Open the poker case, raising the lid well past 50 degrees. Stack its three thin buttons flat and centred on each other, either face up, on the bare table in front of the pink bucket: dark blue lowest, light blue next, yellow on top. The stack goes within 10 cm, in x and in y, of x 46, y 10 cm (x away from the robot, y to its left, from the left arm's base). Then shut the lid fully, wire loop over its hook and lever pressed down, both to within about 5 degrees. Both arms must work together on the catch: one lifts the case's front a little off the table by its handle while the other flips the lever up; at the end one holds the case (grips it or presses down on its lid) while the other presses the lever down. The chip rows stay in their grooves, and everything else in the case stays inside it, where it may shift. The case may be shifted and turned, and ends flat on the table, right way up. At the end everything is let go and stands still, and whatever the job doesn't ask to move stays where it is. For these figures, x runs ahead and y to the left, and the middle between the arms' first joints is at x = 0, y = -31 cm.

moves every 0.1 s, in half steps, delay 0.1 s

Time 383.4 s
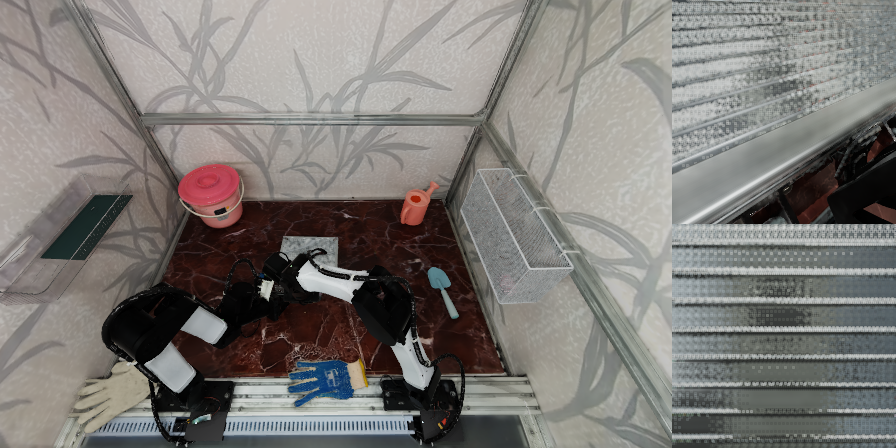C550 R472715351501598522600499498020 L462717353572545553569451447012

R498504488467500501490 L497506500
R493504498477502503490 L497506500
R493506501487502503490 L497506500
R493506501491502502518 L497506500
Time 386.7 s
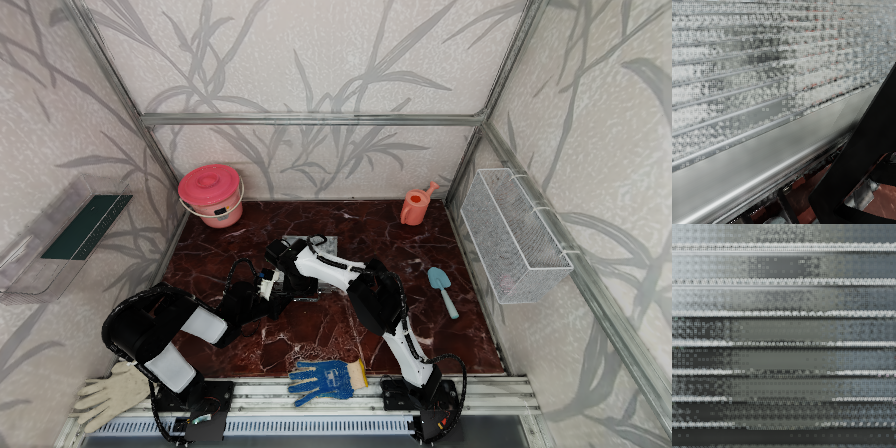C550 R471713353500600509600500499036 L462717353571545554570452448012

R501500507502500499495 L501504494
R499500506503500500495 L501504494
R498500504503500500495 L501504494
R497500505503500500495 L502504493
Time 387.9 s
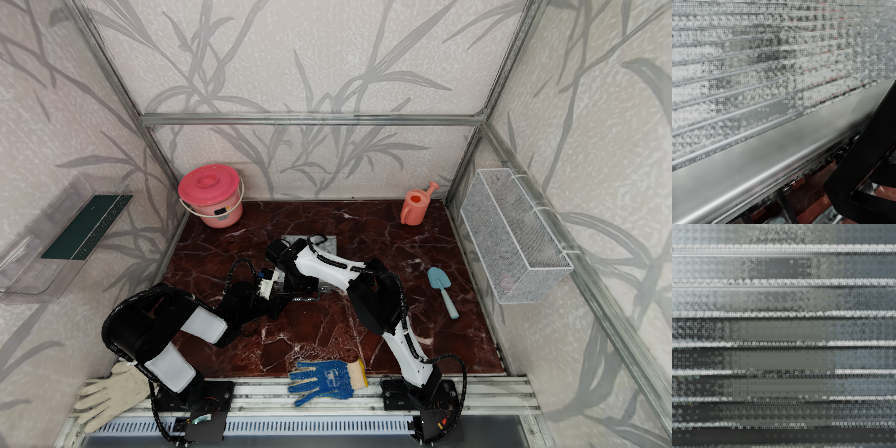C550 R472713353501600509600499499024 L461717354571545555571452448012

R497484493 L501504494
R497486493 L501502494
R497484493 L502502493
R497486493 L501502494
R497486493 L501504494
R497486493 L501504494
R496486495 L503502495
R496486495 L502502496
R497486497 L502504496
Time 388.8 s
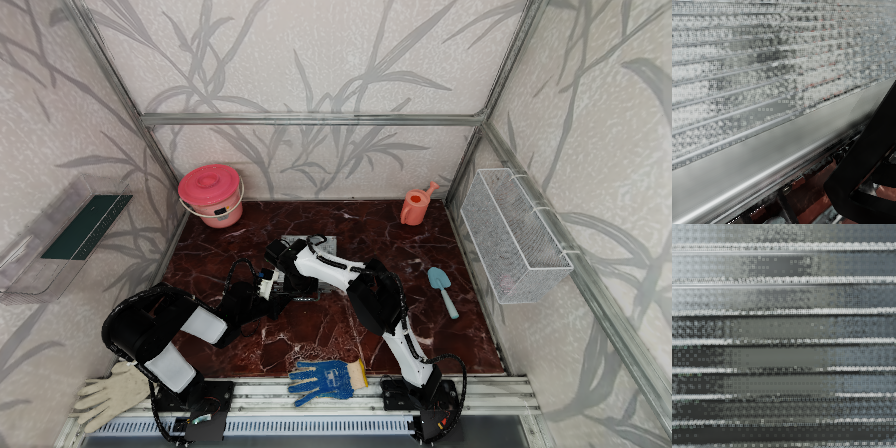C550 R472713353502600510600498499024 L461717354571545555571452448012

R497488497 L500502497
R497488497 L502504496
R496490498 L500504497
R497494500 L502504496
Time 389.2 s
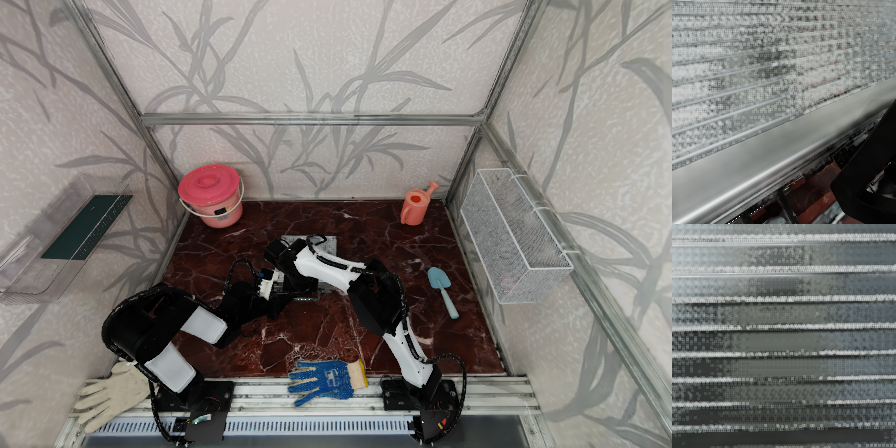C550 R472712353502599510600498498024 L461717354571545555571452448012

R496500498 L500502497
R497500497 L502504496
R497500497 L500502497
L502504496
L500502497
L502502496
R497500497
L500502497
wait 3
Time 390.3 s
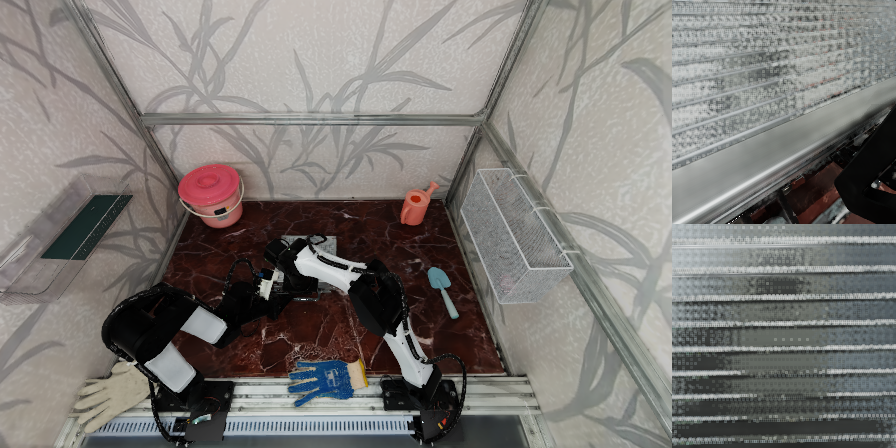C550 R472712353501599511600499498024 L461717354571545555571452448012

R495498509511500501500
R489496522524502504500
R490494523537504504500
R491490530548506502500
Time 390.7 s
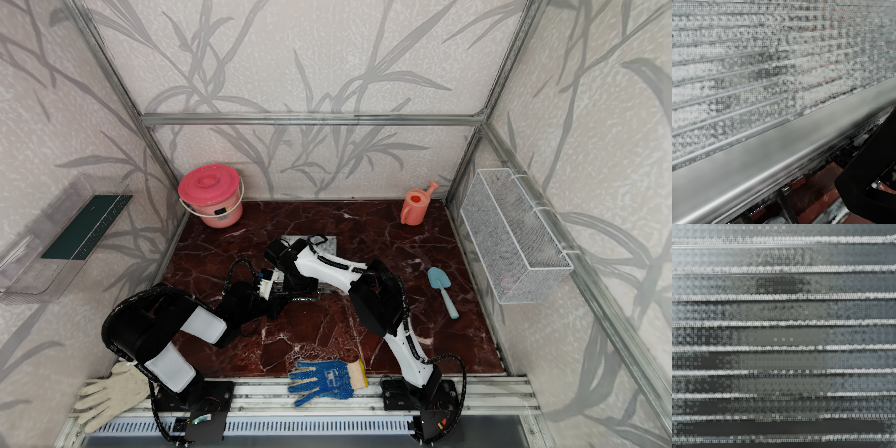C550 R472712353501599512600500498024 L461717354571545554570452448012

R491488530555506501500
R491486530558506502500
R493484529561506502500
R493482526562506504500
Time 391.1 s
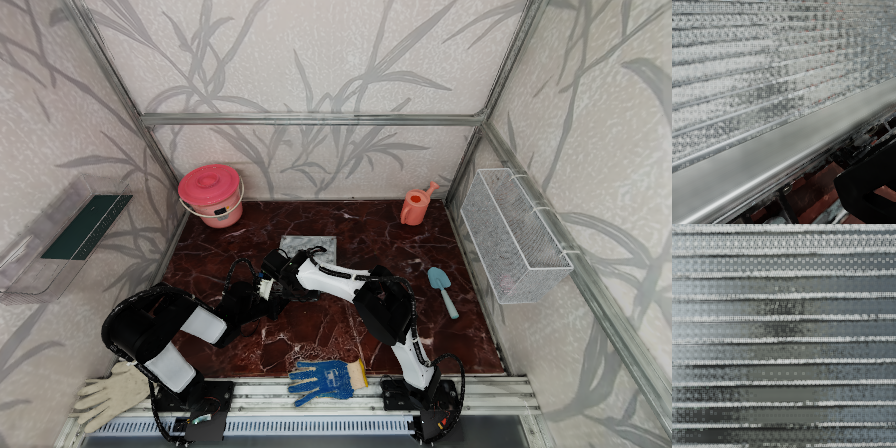C550 R471712353501595531600500498024 L461717353571545554570452448012

R493478526562506504500
R493476523562504504500
R495474522561504502500
R494472521564504502500
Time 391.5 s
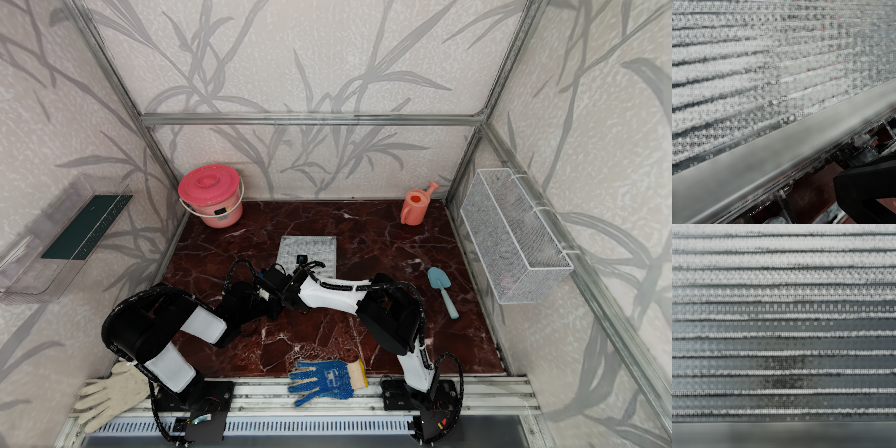C550 R471713353500586552600501498024 L461718353571546554570451448012

R494472518562506501500
R494470515562506501500
R496472511558504502500
R499474508555504501500
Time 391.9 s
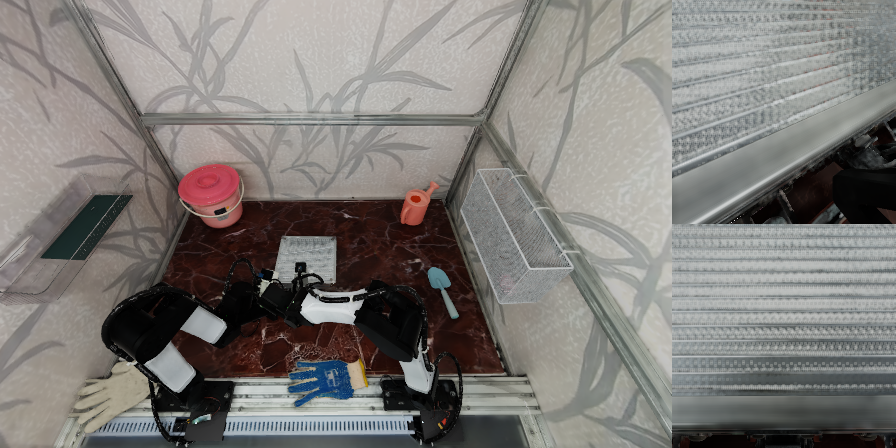C550 R472713353501572569600500499025 L461718353571546553570451449012

R499478506543502499500 L501496504
R503482503532502498500 L501496504
R503486500523502497500 L501496504
R505492496519500495500 L501496504
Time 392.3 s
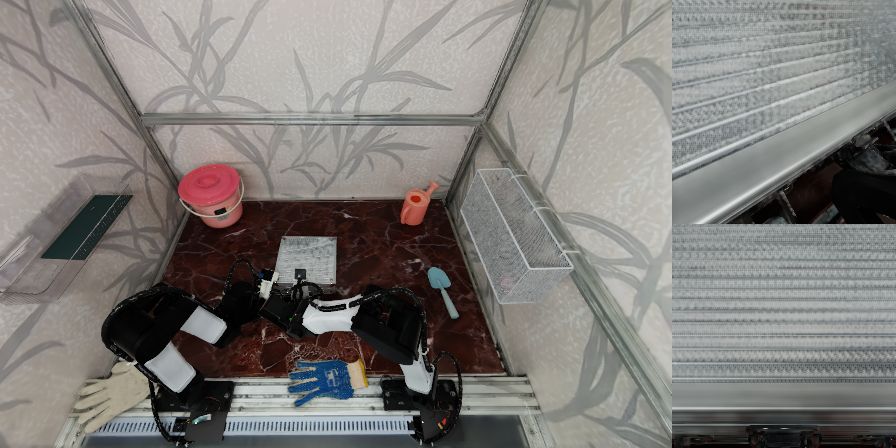C550 R472713353500563578600501499025 L461718353571546553570451449012

R505492496519502495500 L501496504
R505492496516502495500 L501496504
R505492496515502496500 L501496504
R505492496515502496500 L499496506
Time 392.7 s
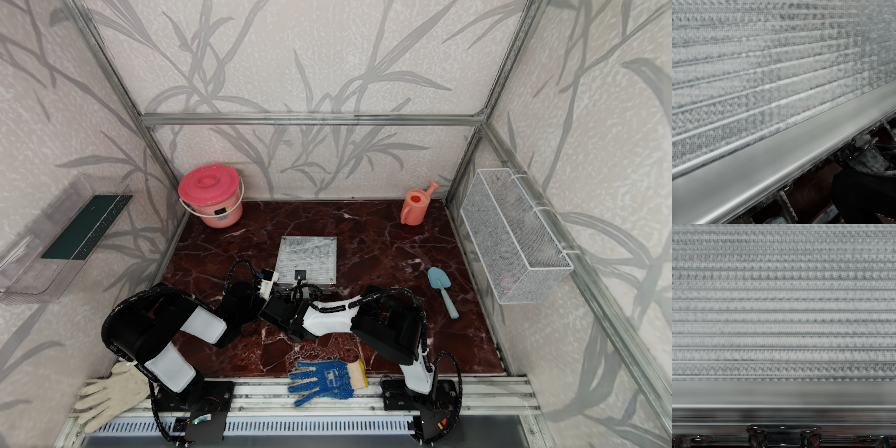C550 R472713353500561579600501499025 L461718353571546553570451449012

R505492496515502496500 L499496506
R505492496515502496500 L501496504
R503492497512502496500 L498496504
R503492497509500495500 L497498505
R502494499507500497500 L497498505
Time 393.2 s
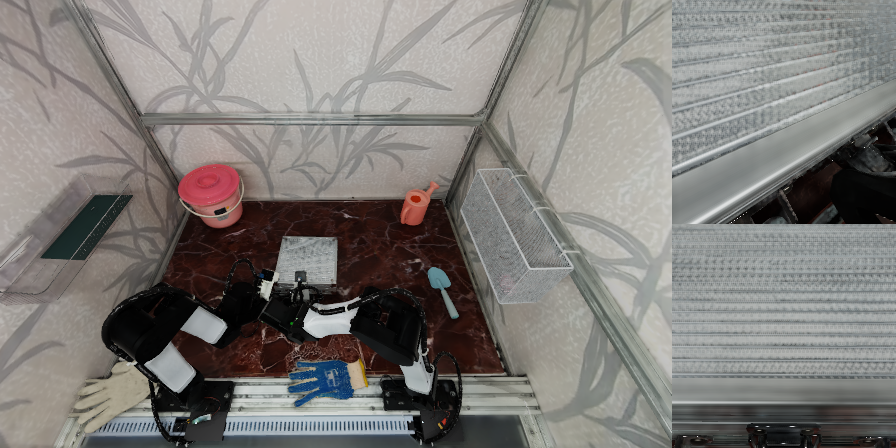C550 R472713353501558581600500499025 L462718353572546553570451448012

R502496499505500496500 L497500505
L497502505
L495502504
L495502504
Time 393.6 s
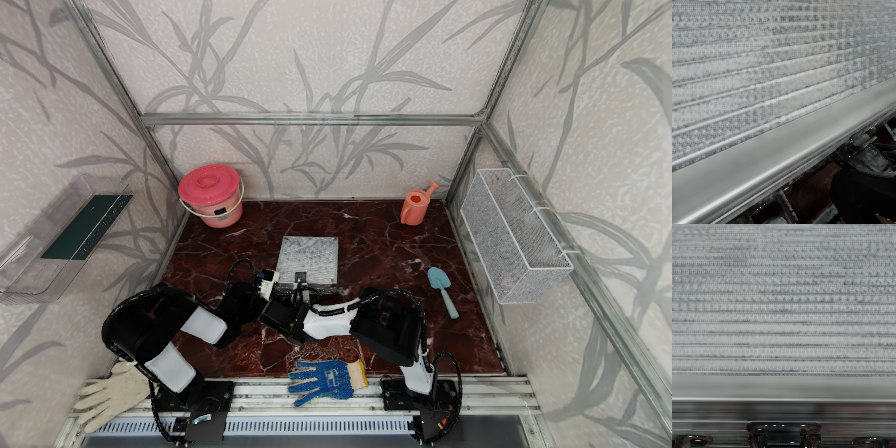C550 R472712353502556583600500498025 L462717353572545553569452447012

R499498498500498497520 L495502504
R499498498500498497520 L495502504
R500504500497500500512 L495502507
R509518508492502499500 L496498508
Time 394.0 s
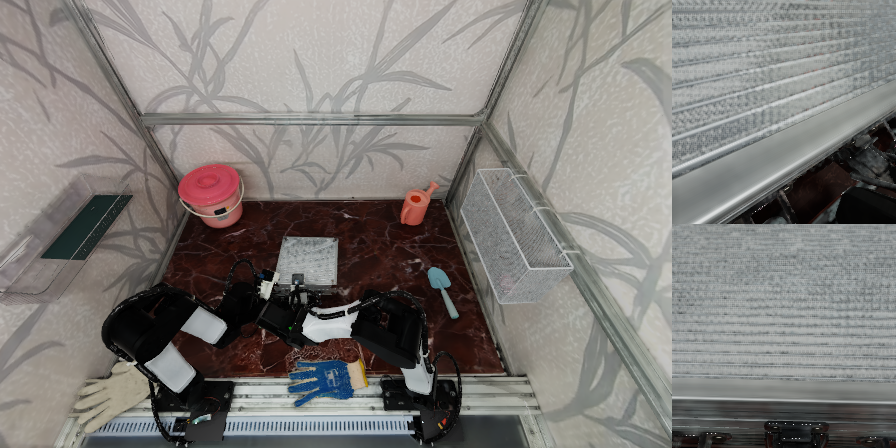C550 R471709352500553585600499500043 L462718352572546552570451448012

R509522505490502498500 L496496508
R508522504490500498500 L498496507
R506522501490500498500 L499496506
R502520496493498498500 L499496506
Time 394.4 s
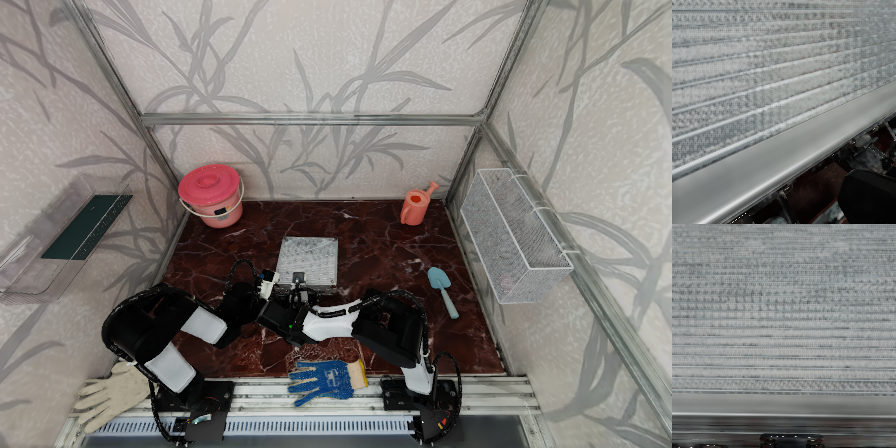C550 R471709353501553585600500499043 L462718352572546552570451448012

R500508482503498497500 L500500503494500499490
R499496467513500497500 L501506502486500499490
R504488458522500498507 L502510499480500498490
R508482450527502496507 L500512500476500499490
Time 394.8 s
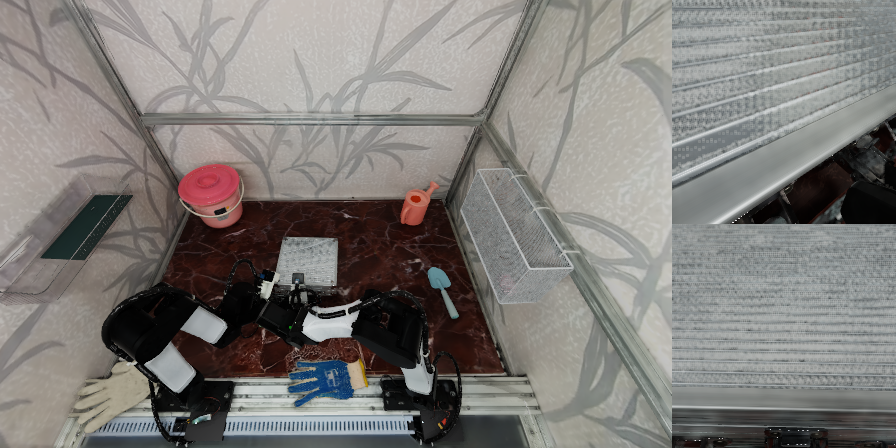C550 R470710351500553585600500500045 L462719352572548551570449450012

R522486467523500497506 L500510500477500498490
R527486486520496502500 L500508500479500496490
R534490498514492504500 L501506502483500495490
R528486500512488506500 L500506503485500497490
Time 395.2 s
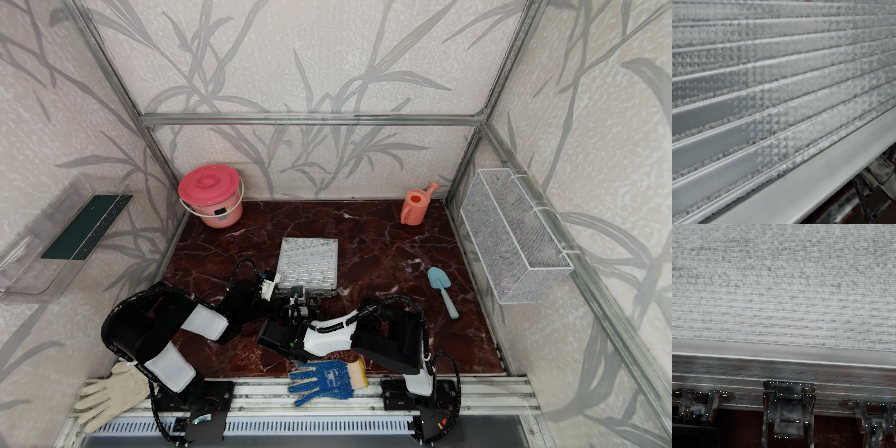C550 R473711344498547588600496504051 L462722351571553546570445455012

R518482503511486507500 L501506502486500496490
R515486503509486508500 L501508502487500497490
R515492503506484508505 L501508502487500497490
R514494501505482506505 L500508500487500497490
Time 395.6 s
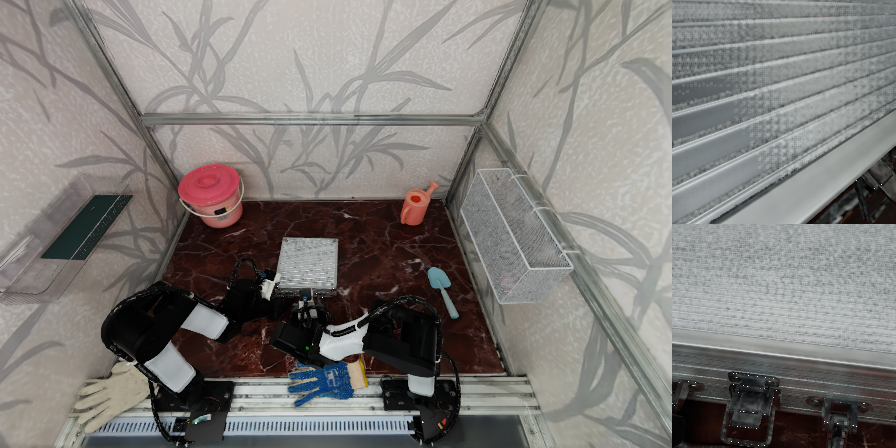C550 R478711344493545589599496510052 L462722351571553545570444456012

R513494503505480506500 L500508500487500497516
R510492502506480508500 L500508500489500496516
R511492504505480509500 L484496487490500498517
R509490505505480509500 L469490466488500502505
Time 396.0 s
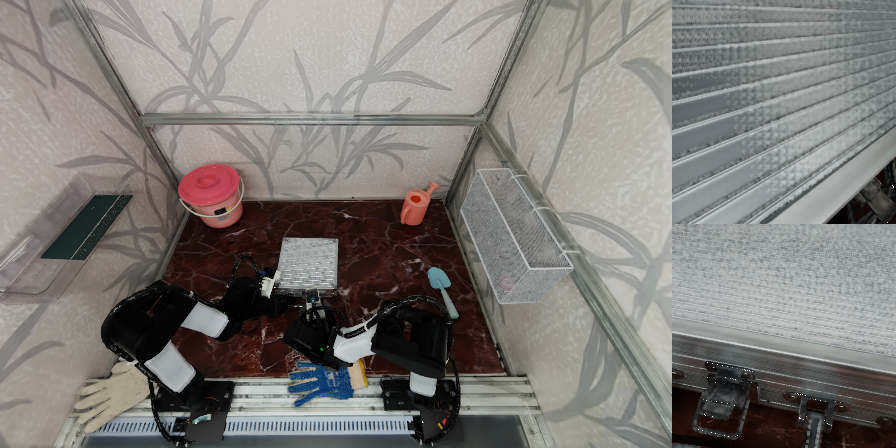C550 R482713344486545588598495518056 L462720353572552545569442457027

R511488507505480509500 L459486459496500508507
R509488508505480509500 L455490454501498514505
R512490508503478507500 L456520458503496526507
R510490510503478507500 L457544463506492536505
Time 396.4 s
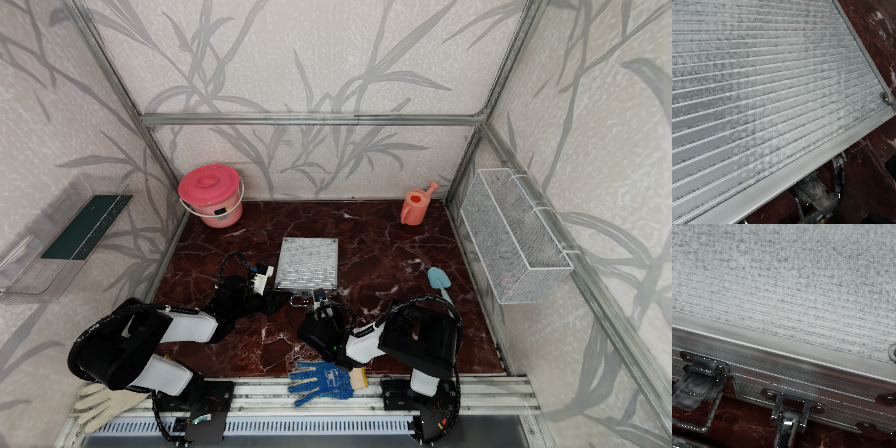C550 R486714345479545587597496526056 L459710352574545550567443452036

R512488511503478507500 L458558470510488544508
R509488511505476509500 L457558476515486547506
R510486512505476509500 L458552483521486548508
R510486512505476509500 L456544490525484547505
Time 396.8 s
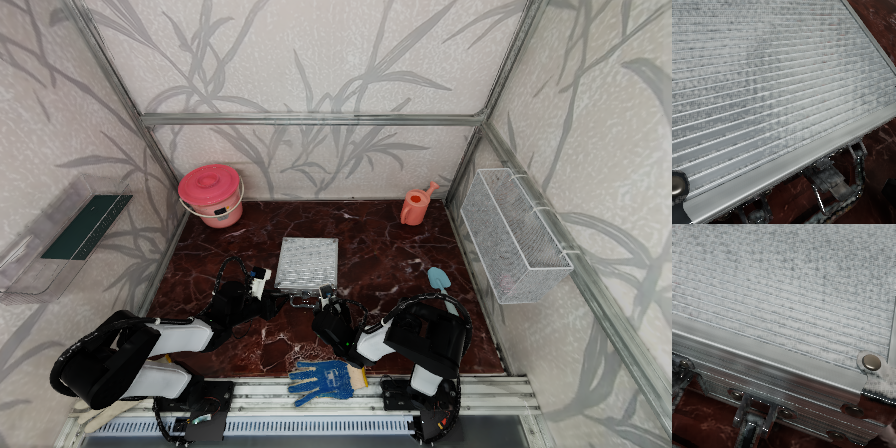C550 R490715348472546584594496533056 L456710351566547559575457450045

R506484511505476509500 L458538493528484544508
R503484507505476509500 L459534494526486541506
R501484504505478509500 L461534496520486538500
R500484503506480508500 L462534497518486535505
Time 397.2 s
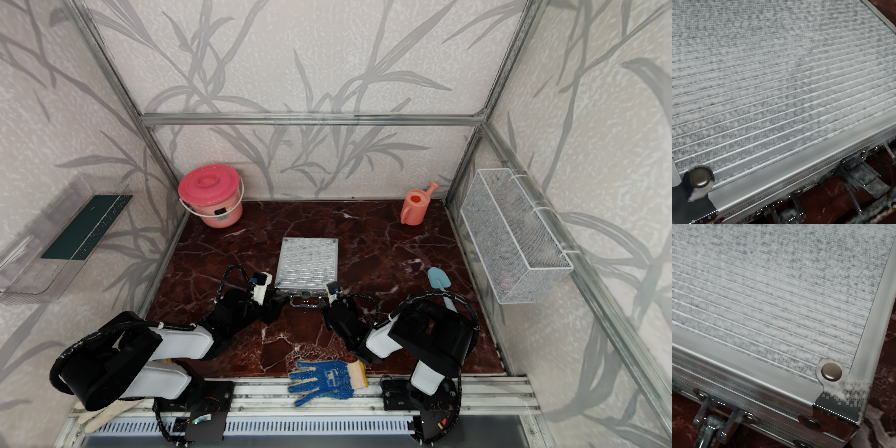C550 R494716351466547581592497540056 L454711352557545569582477448054

R500484503506482508500 L460532499518484535505
R500484503506482508500 L459530500519484533500
R501484502506484508500 L457528501515484531500
R497482500506488508500 L463526499510486525500
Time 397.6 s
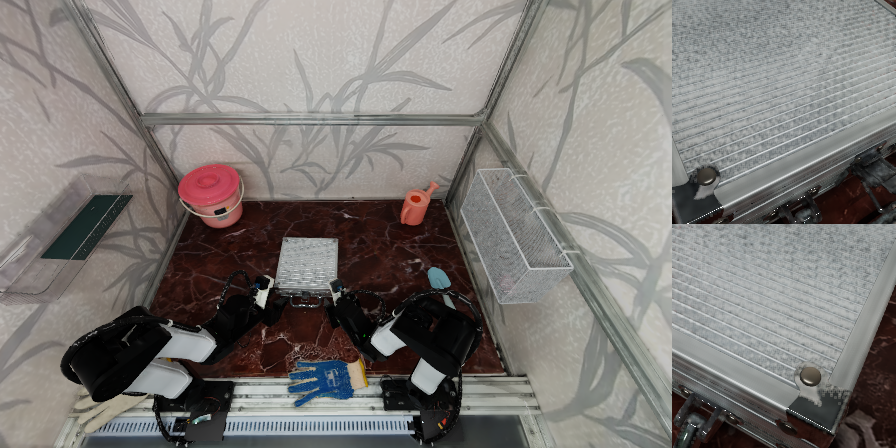C550 R496717352461547579589498546056 L453711352550541576585490449058

R493480495506490508500 L470530491502490522500
R492480496506492508500 L473538483495494519500
R495482497506494508500 L475546479491496520500
R497484497505496506500 L475550476488498520500
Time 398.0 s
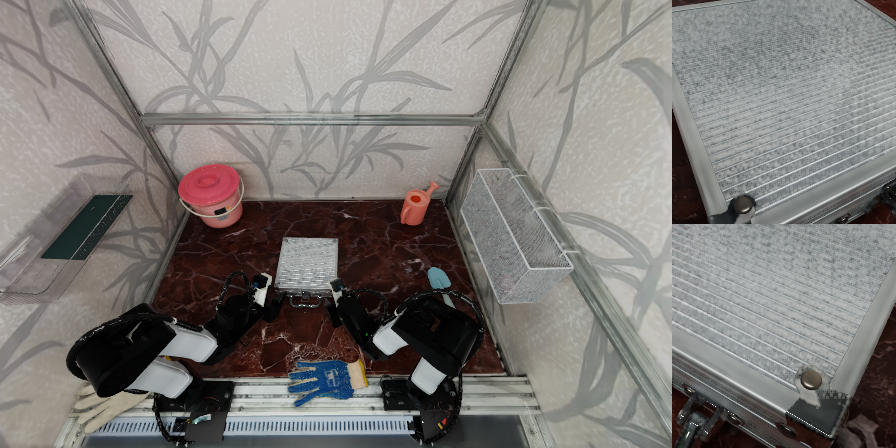C550 R495716352458547577587499549056 L451709355545536581588496453058

R497484497507498505500 L481544480488500517500
R497486497507498505500 L486534486490500513500
R497490500 L492524491492500509500
R499494498 L495514494495500504500
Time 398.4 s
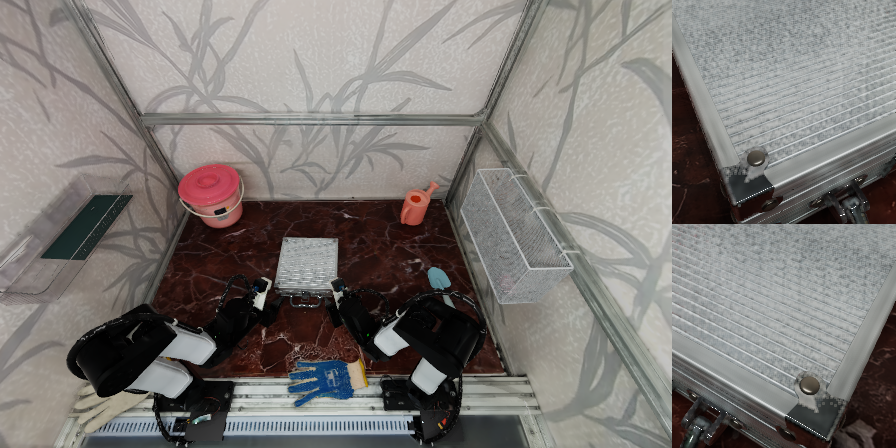C550 R495715352456545578587499549056 L449713353542542580588500453058

L499508496
hold
hold
L501496502
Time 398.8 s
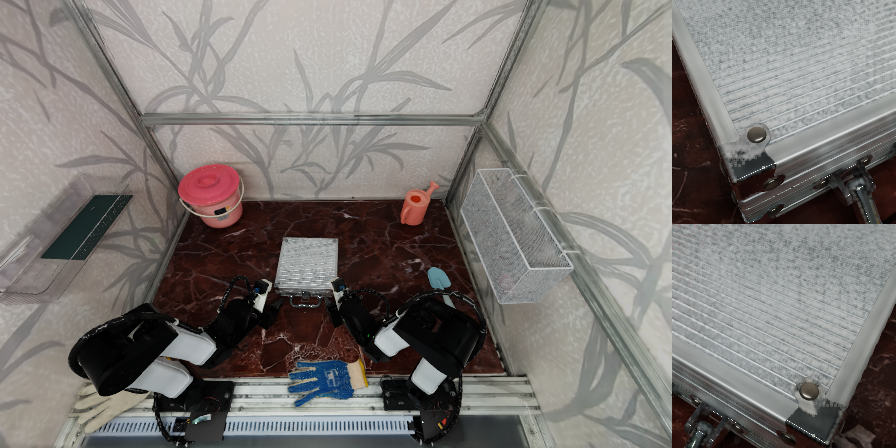C550 R495714352456543579587500549056 L448715352541545579588501453058

L501496502
L501496502
L501496502
L501496502
L501496502
L501496502
L503496500
L503496500
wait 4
R492502512 L506498513500504500500
R481502524 L510498525500506500500
R472498526498498501500 L519498533500510500500
R464496522500496503500 L523490541502512499500
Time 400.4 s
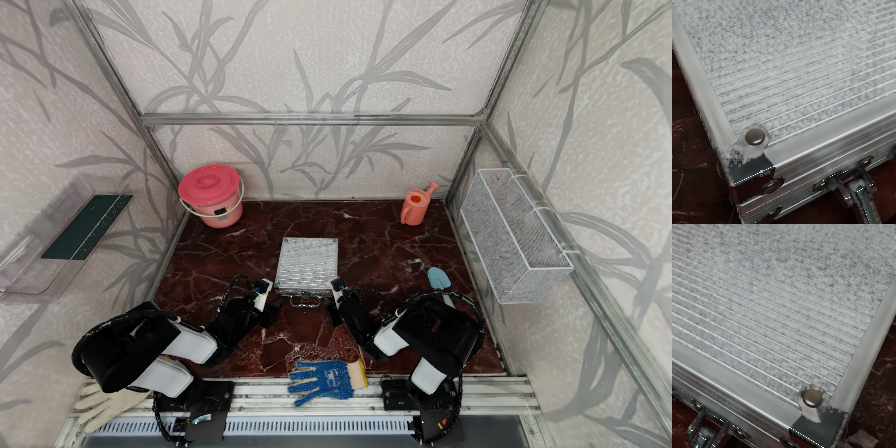C550 R494714353455543578587500549056 L449715353542545578588500452058

R465496511500494503500 L528484529505514496500
R461494506499492506500 L531484516506514498500
R463492505499492506500 L535486505506512498500
R464490503501492507500 L537484504505512496500
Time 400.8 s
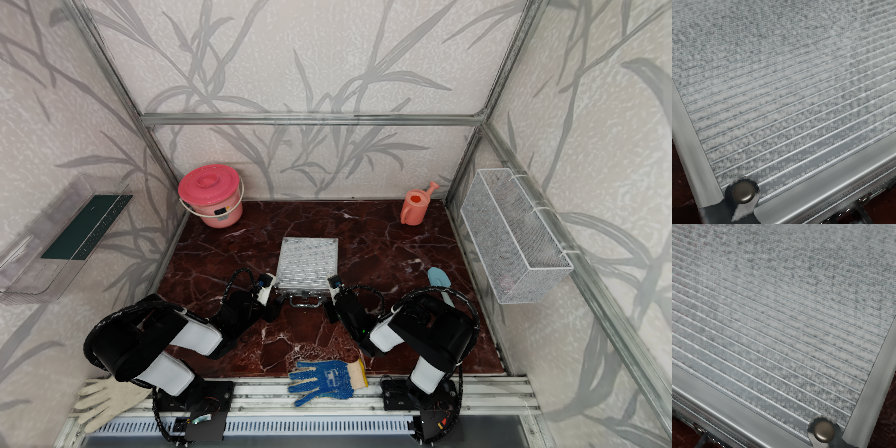C550 R492714355456543579587500549056 L452715356546545577586499449058

R466490502501492507500 L528484506505508496500
R467490501501492507500 L519486508503506497500
R468478502501492507500 L519474508503506497500
R467464504501492507500 L518460509503506497500
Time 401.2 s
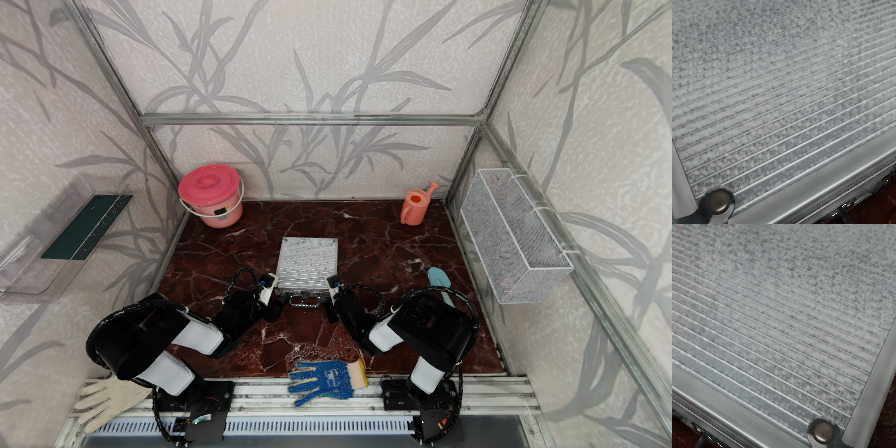C550 R492714355456544579587499549056 L453715356548544576585499447059

R469440510501492507500 L519436513503506497500
R470416511502490509500 L518414519505506496500
R471394524503490510500 L518398529505506496500
R471386531503490510500 L521394535503508497500
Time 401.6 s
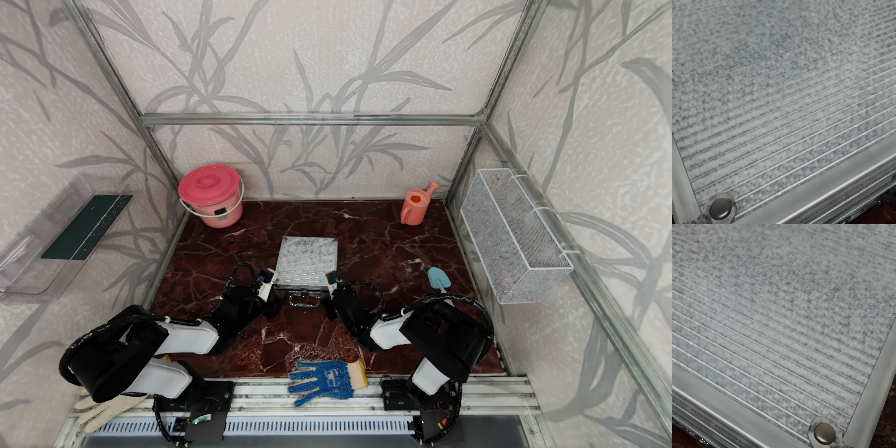C550 R492708356457545578588499548056 L453708358547544577586499449059

R473388540502488509500 L520398540500510500500
R474392544501486504500 L521402542498512501500
R475402551500484503500 L522412546497516503500
R473410555498484501500 L523418551495516504500
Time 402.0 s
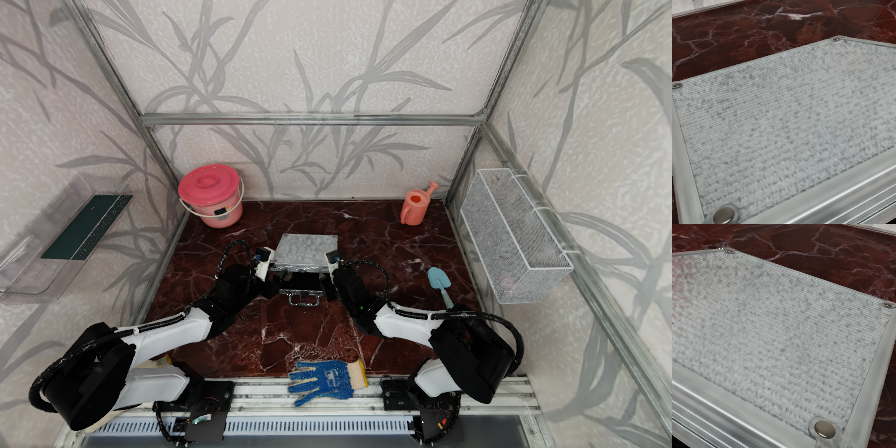C550 R491692364458542580589501546056 L453691367544541580588499452059

R475418564500484500500 L525426557494518502500
R477428570499484498500 L529434564494518502500
R477446573499484498500 L527452565494520502500
R474460570496484498500 L529466564494520505500
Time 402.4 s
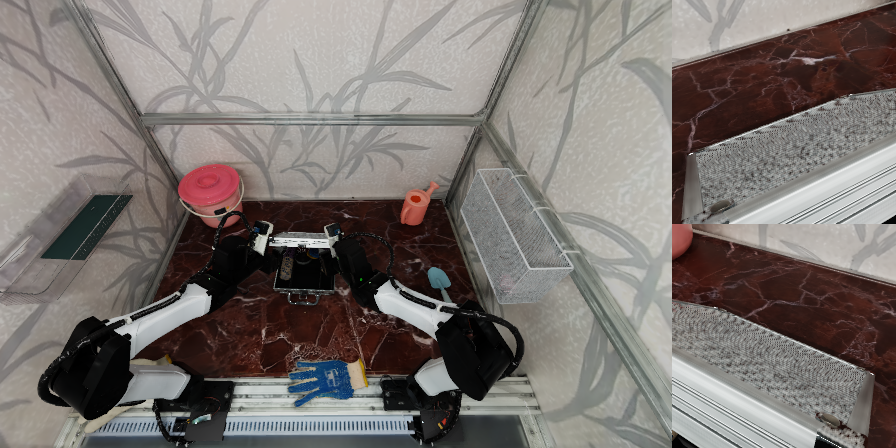C550 R491678377458541581589501546057 L453677380544540580588499452059

R474478550496482498500 L527484543492518506500
R472486551496482498500 L527494545491518505500
R471490557497482500500 L528496550490518503500
R471494547496482501500 L527498540491518502500
